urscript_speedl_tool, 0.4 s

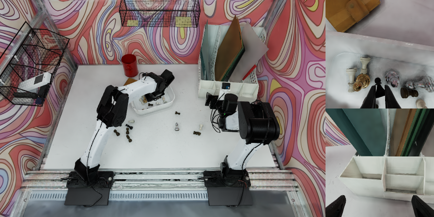R 277 782 610, -6 32 94, 99 11 3, 90. L -78 830 643, -28 85 44, 86 3 50, 15. Camera 879, -1 83 56, 100 1 0

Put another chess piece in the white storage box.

speedl(in_tool([0.000, 0.000, 0.000, 0.00, 0.00, 0.00]), a=5) # right
rq_move(0) # right
speedl(in_tool([0.000, -0.002, 0.000, 0.00, 0.00, -0.01]), a=5) # left
rq_move(231) # left
